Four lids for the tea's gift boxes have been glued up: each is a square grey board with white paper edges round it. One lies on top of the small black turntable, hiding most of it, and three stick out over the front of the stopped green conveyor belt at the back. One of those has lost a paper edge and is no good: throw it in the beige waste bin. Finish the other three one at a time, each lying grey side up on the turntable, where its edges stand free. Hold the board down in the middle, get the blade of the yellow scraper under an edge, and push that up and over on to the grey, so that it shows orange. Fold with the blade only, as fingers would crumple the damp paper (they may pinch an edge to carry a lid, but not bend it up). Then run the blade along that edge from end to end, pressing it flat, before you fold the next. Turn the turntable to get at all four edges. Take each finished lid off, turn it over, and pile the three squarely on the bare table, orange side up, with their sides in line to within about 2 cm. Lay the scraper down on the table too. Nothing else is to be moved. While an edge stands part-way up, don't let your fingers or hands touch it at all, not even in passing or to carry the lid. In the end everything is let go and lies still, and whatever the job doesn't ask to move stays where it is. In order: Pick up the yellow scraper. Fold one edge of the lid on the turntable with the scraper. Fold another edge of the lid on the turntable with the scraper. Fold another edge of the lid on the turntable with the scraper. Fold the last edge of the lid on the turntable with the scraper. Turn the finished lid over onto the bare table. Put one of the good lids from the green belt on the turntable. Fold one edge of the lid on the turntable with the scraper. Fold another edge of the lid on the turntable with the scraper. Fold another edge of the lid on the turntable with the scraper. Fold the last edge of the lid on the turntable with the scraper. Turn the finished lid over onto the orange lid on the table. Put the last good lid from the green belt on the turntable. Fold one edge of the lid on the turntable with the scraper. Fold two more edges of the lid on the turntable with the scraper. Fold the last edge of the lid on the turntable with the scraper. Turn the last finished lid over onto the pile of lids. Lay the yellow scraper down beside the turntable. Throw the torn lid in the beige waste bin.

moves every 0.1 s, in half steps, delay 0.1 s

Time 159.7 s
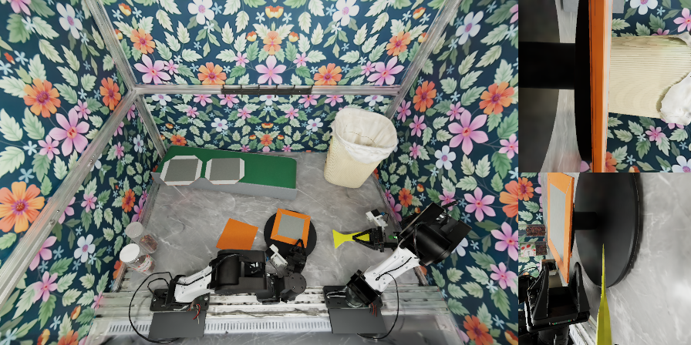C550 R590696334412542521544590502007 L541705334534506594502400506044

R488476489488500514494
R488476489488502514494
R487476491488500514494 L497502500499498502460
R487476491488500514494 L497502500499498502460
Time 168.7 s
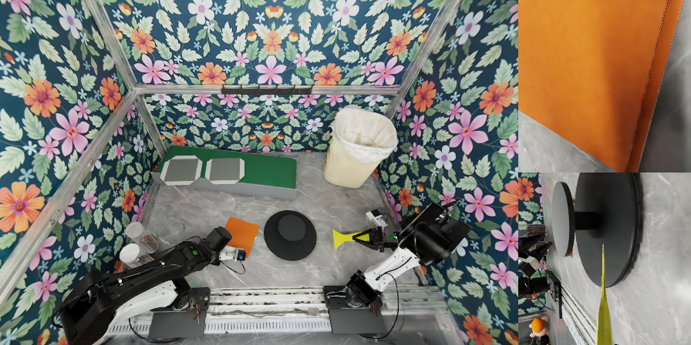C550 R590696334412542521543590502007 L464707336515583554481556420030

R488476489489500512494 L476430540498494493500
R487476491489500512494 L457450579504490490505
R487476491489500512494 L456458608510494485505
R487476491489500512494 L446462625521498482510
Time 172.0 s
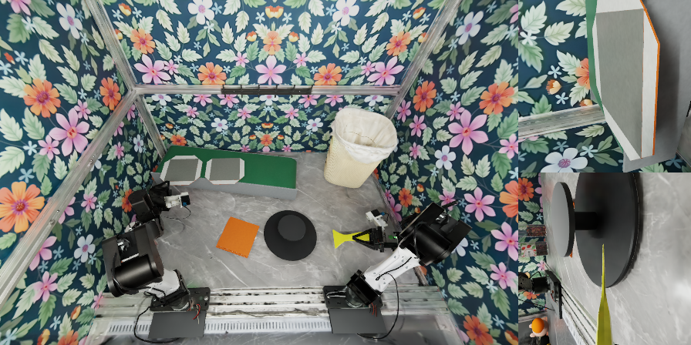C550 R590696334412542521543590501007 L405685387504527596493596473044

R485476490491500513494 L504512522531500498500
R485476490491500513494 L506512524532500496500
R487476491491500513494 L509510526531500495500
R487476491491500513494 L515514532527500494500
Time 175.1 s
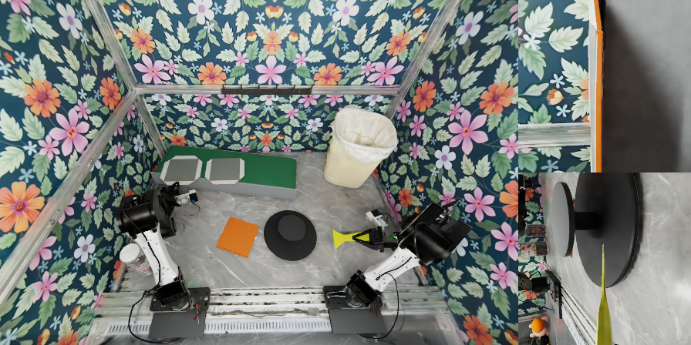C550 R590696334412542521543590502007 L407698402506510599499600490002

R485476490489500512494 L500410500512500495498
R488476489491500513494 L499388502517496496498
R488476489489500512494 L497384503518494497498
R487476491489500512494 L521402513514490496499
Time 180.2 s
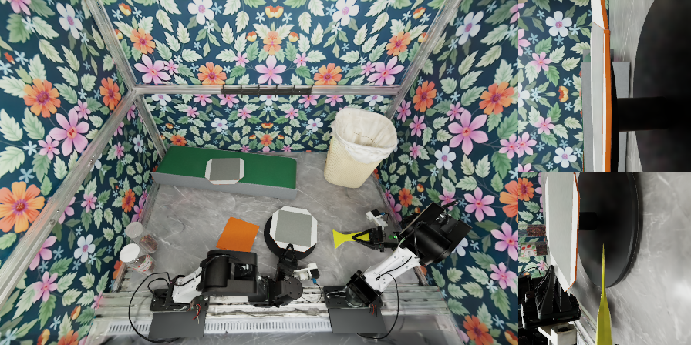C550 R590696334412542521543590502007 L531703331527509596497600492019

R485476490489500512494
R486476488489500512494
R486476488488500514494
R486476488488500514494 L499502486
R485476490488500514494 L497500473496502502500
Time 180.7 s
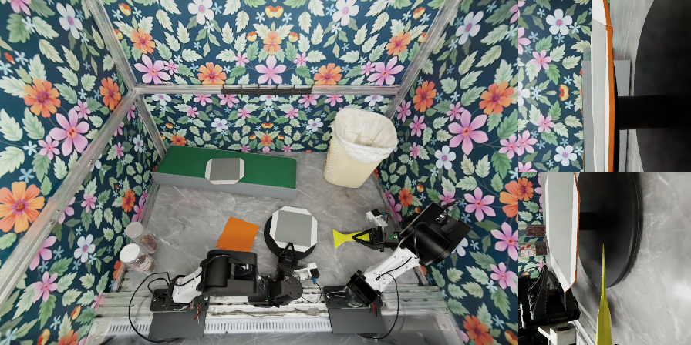C550 R590696334412542521544590502007 L530703331527509596497600492029

R485476490488500514494 L489496458492502503500
R486476488488500514494 L483488443489502504500
R486476488488502514494 L482458444484500500500
R486476488490502515494 L480442453482496500500
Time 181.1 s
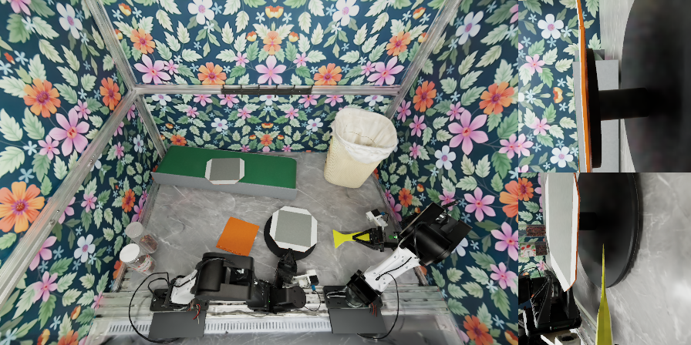C550 R590696334412542521544590502007 L530703323529514595494599487029

R485476490490500515494 L478426473476494503500
R485476490490500515494 L472422486473494506500
R476476485488504514494 L475438513460496500500
R468474482488510514494 L485454529448496489500
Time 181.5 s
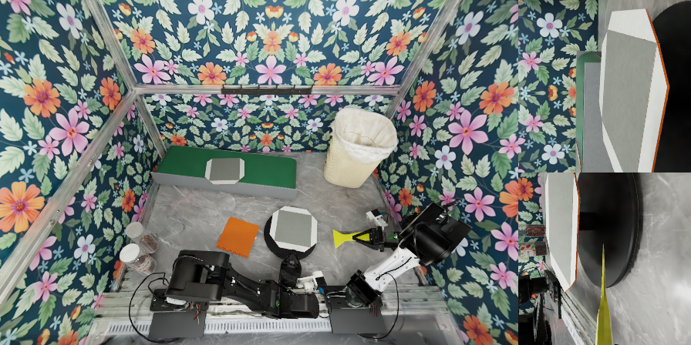C550 R590696334412542521543590502007 L531689320529524593500597475029

R453472478489516512494 L502478558432496465493
R451474481494524510494 L519492581420494446493
R453476493495524509494 L537500588416498426481
R461482505498524509494 L555496583415504412485
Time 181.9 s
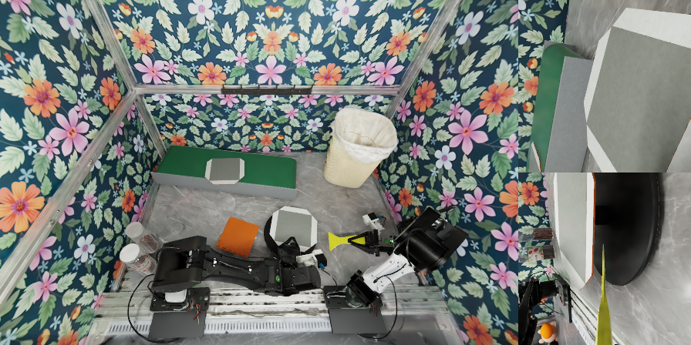C550 R583693330412541525541591496007 L531687332528545585518584450019

R470486525499518510494 L566484579421512396484
R474488533501512511494 L572472582426518387492
R481492537503508508494 L562470575437522389500
R487496536506508505494 L555472567446526394500
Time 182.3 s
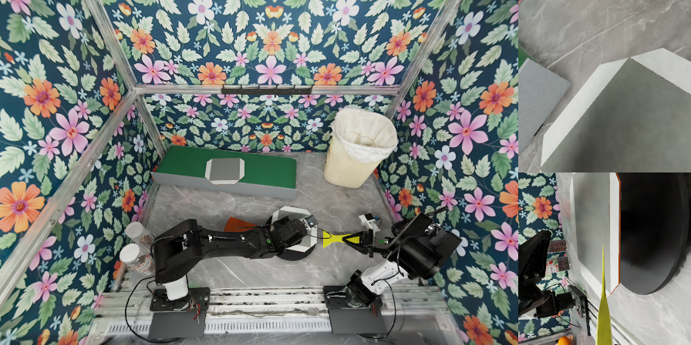C550 R576690331411536529535593491007 L535690353551557565554537425000

R498500530509508502494 L547488541461528420500
R503506524508508499494 L541508523471526442500
R507510519508506497494 L531518501481524467500
R507512517510504495494 L524518491488518484500
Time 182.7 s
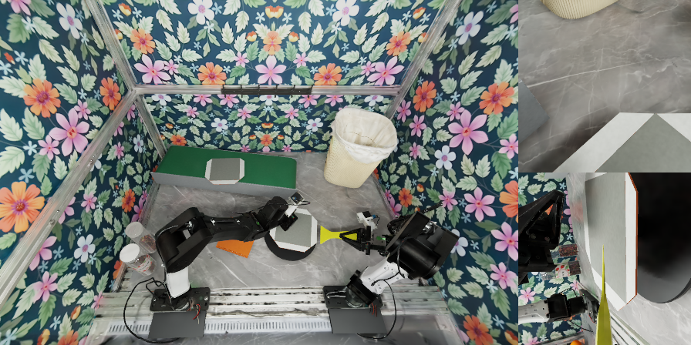C550 R575688333411534531532594489007 L537694363569549553558506419000

R508512515511502494494 L518506486495516490500
R507512514511502494494 L512496486499512492500
R507514514511502494494 L511490491501510493500
R508514512509500492494 L507490492501508493500
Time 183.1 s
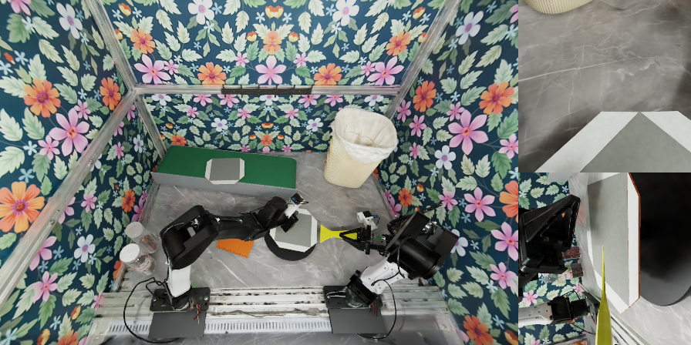C550 R575688334411533532531595489007 L539695362572549549555502416000

R509516511509500492494 L505492494502506494500
R511516509508500491494 L505492494502506494500
R509514508507500492494 L504494495501504496500
R506510505504500495494
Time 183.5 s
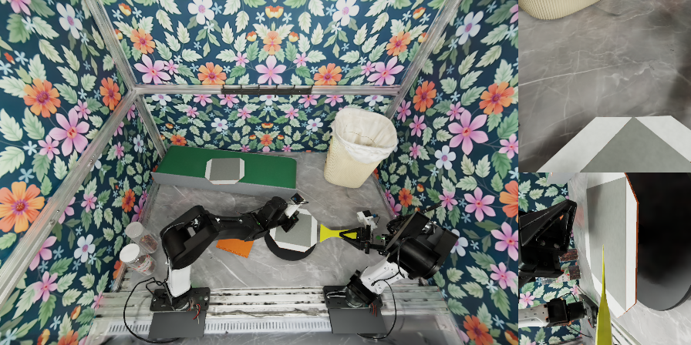C550 R575689335412534533533594492007 L540694361574548547553501415000

R503506503
hold
hold
hold
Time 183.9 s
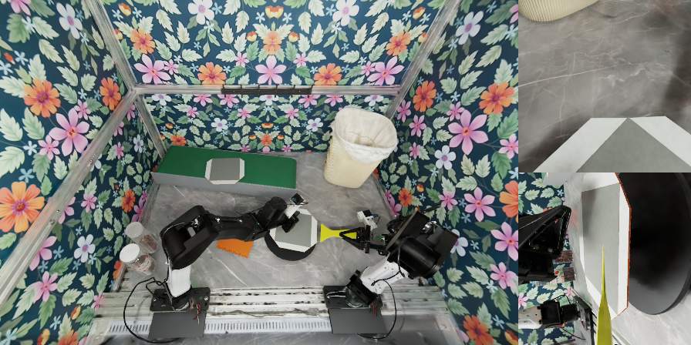C550 R576690335412535533534594493007 L540694361575547547553500415000

hold
R510524504496498489494 L490514496496500507500
R520550510493496475494 L483528493494500513500
R524564515494494468494 L473548485489500522500
R523570520493494465494 L465564480482500530500
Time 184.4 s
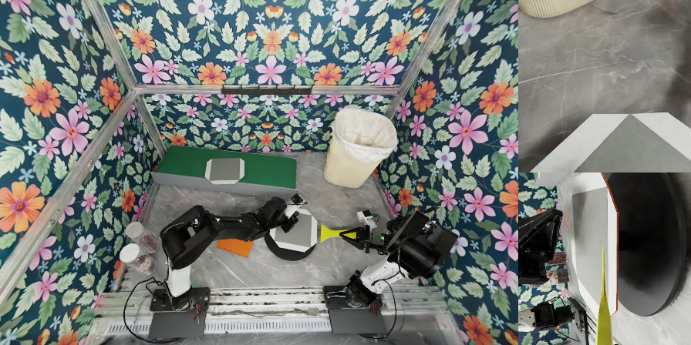C550 R577693336414539533538592492007 L540696360574549546553500415000

R509548526496496478494 L465566480482500530500
R494528532496498489494 L465566480483500528500
R480506525498498499494 L475548483490500520500
R474492520502498507494 L482536487492502515500
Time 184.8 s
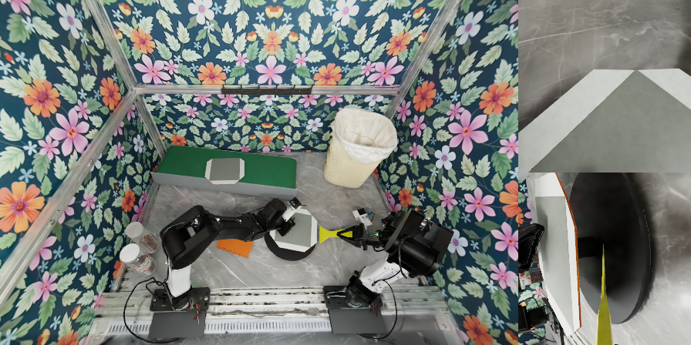C550 R576699340416548527547588491007 L535703358568560543553500415000

R476476509505500512494 L487530491494502513500
R477466499507500517494 L487530491494502513500
R483462495505502518494 L487528491494500513500
R481462494505502518494 L487530491494500513500
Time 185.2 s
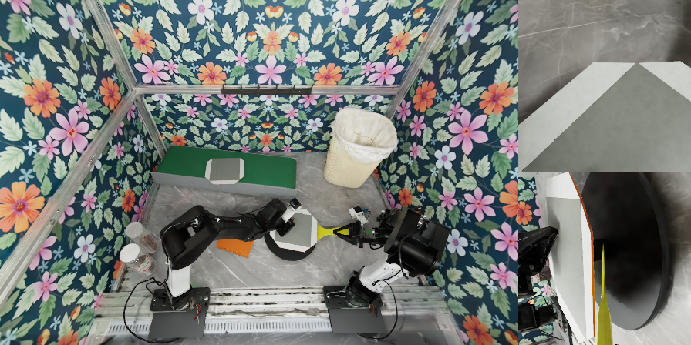C550 R573697340414542527542590492007 L535703358568560543553500415000

R483470504505502515494 L487528491495500512500
R484478512505504512494 L487528491495500512500
R484488521505504510494 L487528491494500510500
R485494529505504507494 L487528491494500510500
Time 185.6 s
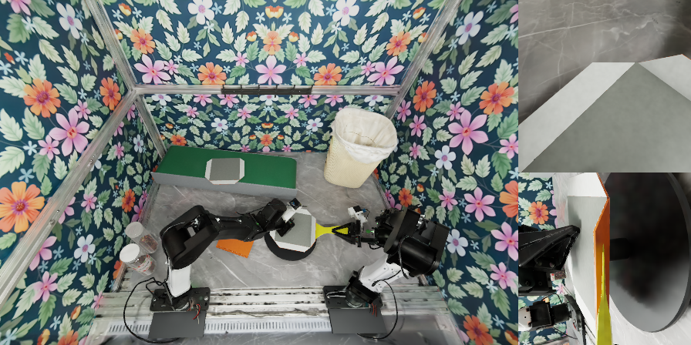C550 R571694341412538528537593493007 L535703358568560542553501415000

R487502536503504503494 L488526492494500510500
R488508538 L488524492495500509500
R491510535504502498494 L488524492495500509500
R495510530505502497494 L489524491493500508500
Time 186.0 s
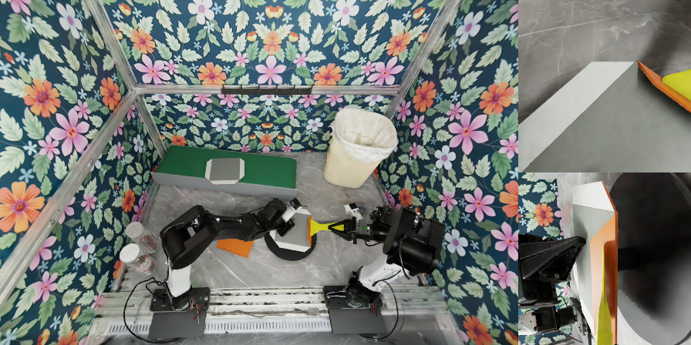C550 R568695345411536527535593492007 L535703358568560542552501415000

R497504519 L489524491493500508500
R498500511503502500494 L491524492493500508500
R503494518501504496494 L491524492493500508500
R508490531502506491494 L489524491495500506500
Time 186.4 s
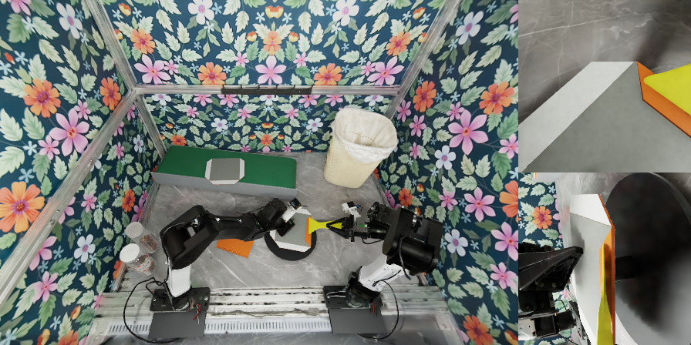C550 R567696347411537527535593490007 L535703358568561542552501415000

R512486553507506483494 L489522491495500506500
R518482574511506475494 L490522494495500506500
R517482565515502473494 L497502497500500500500
R515486550515502476494 L506482502504500493500
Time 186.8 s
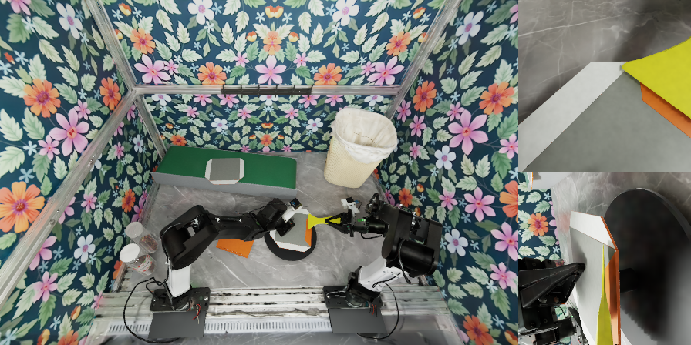C550 R567694354414542528540591490007 L535703358568561542552501415000

R508494518513500482494 L516454509510500482500
R504500498512500486494 L525426514515500473500
R505500497512500489494 L535400520522500463500
R504502498508500491494 L543374527528500456500
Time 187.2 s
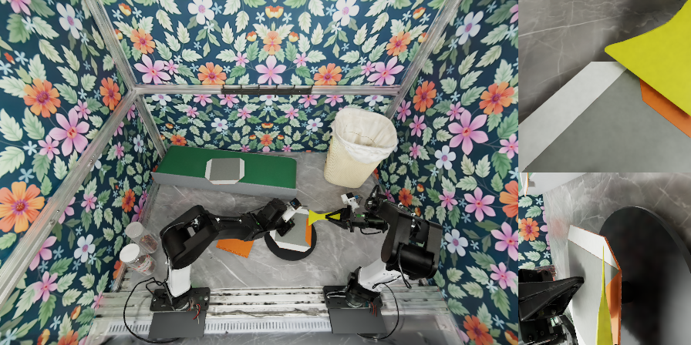C550 R567694354415544529543590491007 L535703358568560542552501415000

R507500504509500492494 L552354532532500448500
R508498507511500491494 L559334536536500444500
R508498507511500491494 L547342525533500447500
R508498507511500491494 L533352513531500450500
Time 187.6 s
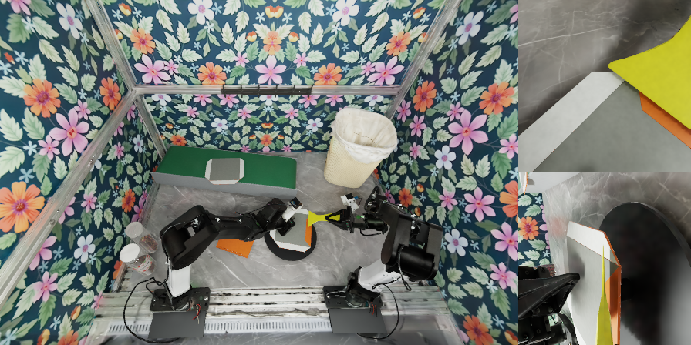C550 R567694354415544529544589492007 L537701359570557544552501415000

R508498507509500492494 L513364498527500454500
R506500505505500494494 L498368485526498459500
R503502503 L498366485526498459500
L503372484524500460500
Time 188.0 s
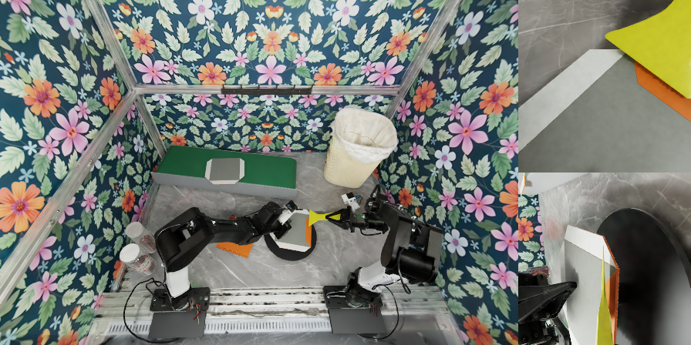C550 R568694354417546530547588494007 L531702354569558543552501415000

L513394501522498463500
L519412514519498469500
L529418525519498469500
L527430529517498472500
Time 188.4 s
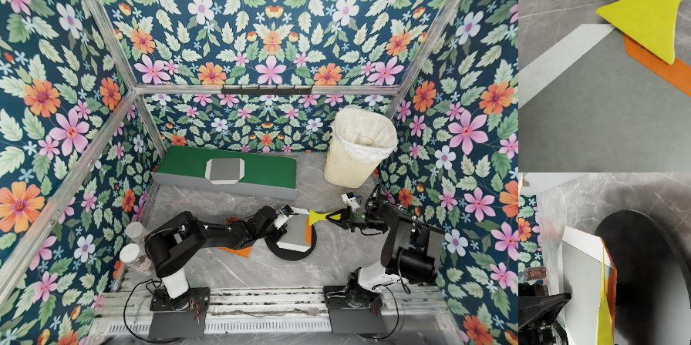C550 R568694355417547531547588495007 L528703351569559542552501414000

L521444521513498479500
L517458515509498484500
L506478508502498494500
L496500502497498503500
L490512499495498506500
L484524494494498510500
L484524494494498510500
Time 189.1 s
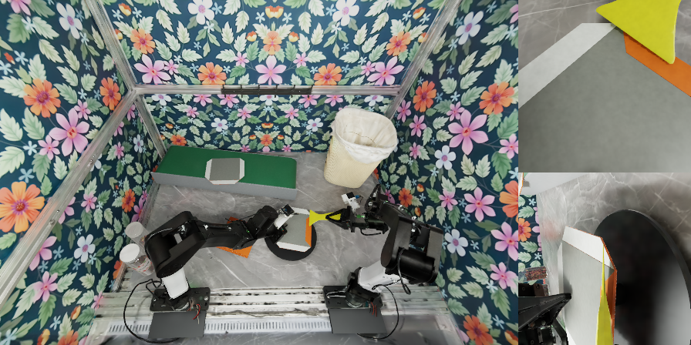C550 R568694355417547531547588495007 L528703351568560542552501414000

L486524495495498509500
L486522495495498509500
L486522495495498509500
L486522495495498509500
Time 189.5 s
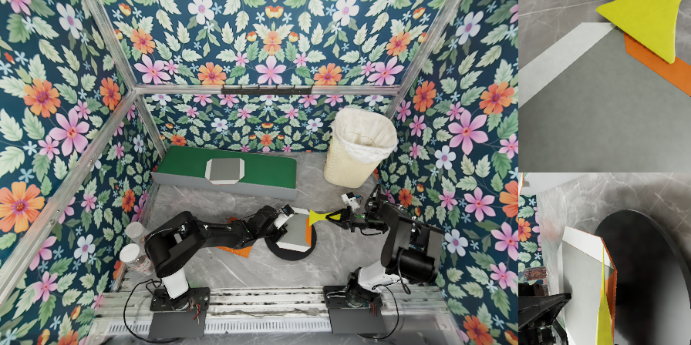C550 R568694355417547531547588495007 L528703351568560542552501414000

L486522495495498509500
L486522495495498509500
L486522495495498509500
L486522495495498509500
L486522495495498509500
L486522495495498509500
L486522495495498509500
L486522495495498509500
R498510493 L486522495495498509500
R498520487496500502494 L486522495495498509500
R493520465487498502494 L486522495496498507500
R491516450482498503494 L486522495496498507500
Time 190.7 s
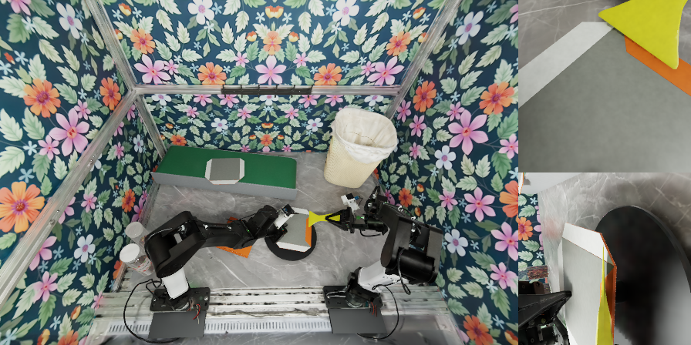C550 R567694353416545530546589494007 L528703351568560542552501414000

R487514433480494501494 L486522495495498506500
R487512424483492498494 L486522495495498506500
R488510420490488496494 L486522495495498506500
R487512414491486495494 L486522495495498506500
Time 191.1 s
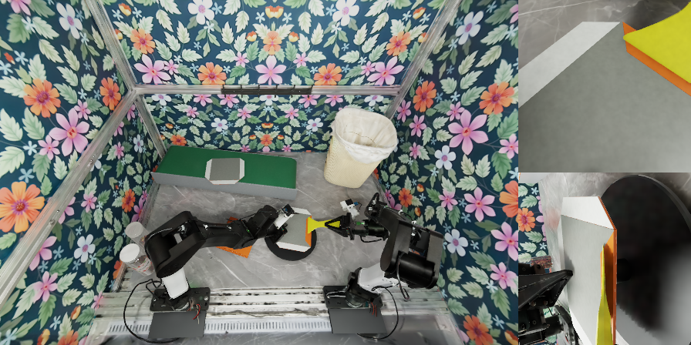C550 R565695345415545527545589492007 L528703351568560542552501414000

R487512412491486498494 L486522495495498506500
R486512410490486496494 L486522495495498506500
R484512409490484496494 L486522495495498506500
R484512406491482495494 L487522494495498506500
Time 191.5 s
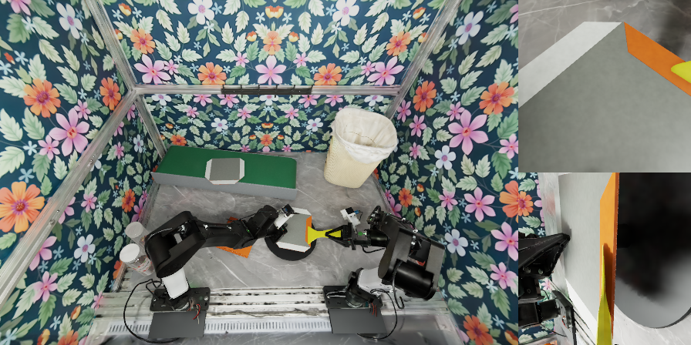C550 R564695334414545524545589494007 L528703351568560542552501414000

R482506405491480498494 L485522492495498506500
R481502403492478501494 L485522492495498506500
R486480419496480507494 L485522492495498506500
R490460435498482514494 L485522492493498508500
